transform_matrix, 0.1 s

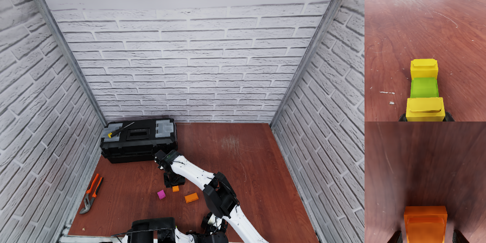R 322 59 14, -2 -2 -100, 19 -98 1, 48. L 195 -150 17, 85 -40 -33, -43 -90 -1, 30. Camera -53 -12 891, 69 4 -72, 3 -100 -3
right matrix: 0.982 0.187 -0.017 0.322 0.187 -0.982 -0.018 0.059 -0.020 0.014 -1.000 0.014; gripper: 0.048
left matrix: 0.299 -0.428 0.853 0.195 -0.152 -0.904 -0.401 -0.150 0.942 -0.010 -0.335 0.017; gripper: 0.030

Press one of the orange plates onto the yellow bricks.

right matrix: 0.982 0.188 -0.012 0.322 0.188 -0.982 -0.012 0.060 -0.014 0.009 -1.000 0.016
left matrix: 0.298 -0.429 0.853 0.194 -0.153 -0.903 -0.401 -0.150 0.942 -0.011 -0.335 0.017; gripper: 0.000
